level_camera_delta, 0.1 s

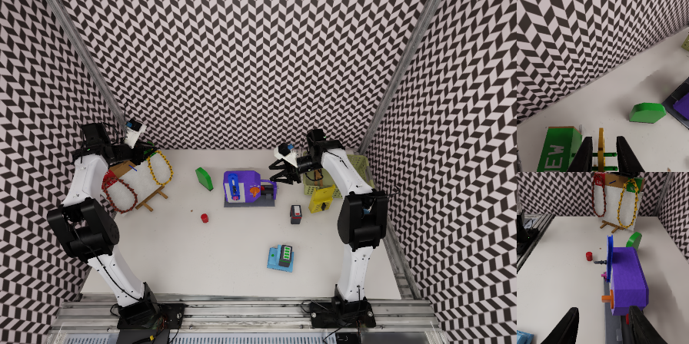R 50 640 515, -92 40 -1, -1 0 100, 48. L -407 618 622, 51 49 71, 81 2 -59, 21. Camera 878, 0 78 63, 100 0 0

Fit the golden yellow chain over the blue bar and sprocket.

R500500500 L498514505498499500499
